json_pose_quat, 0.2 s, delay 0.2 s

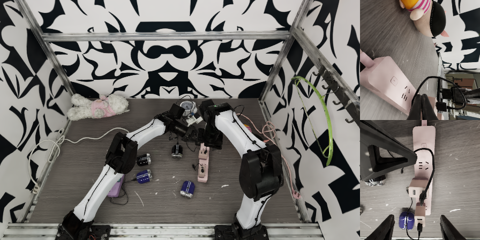R 322 -184 137, 4 8 -100, -15 -99 -9, 62. L 396 -173 72, -33 -88 -35, -39 -21 90, 0. Camera -132 -67 891, 63 0 -78, 0 -100 0
{"right": {"position": [0.322, -0.184, 0.137], "rotation": [0.044, -0.996, 0.074, -0.016], "gripper": 0.062}, "left": {"position": [0.396, -0.173, 0.072], "rotation": [0.572, 0.777, -0.262, -0.019], "gripper": 0.000}}

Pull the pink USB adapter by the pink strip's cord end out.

{"right": {"position": [0.325, -0.181, 0.083], "rotation": [0.033, -0.997, 0.075, 0.009], "gripper": 0.063}, "left": {"position": [0.395, -0.175, 0.062], "rotation": [0.570, 0.778, -0.262, -0.027]}}
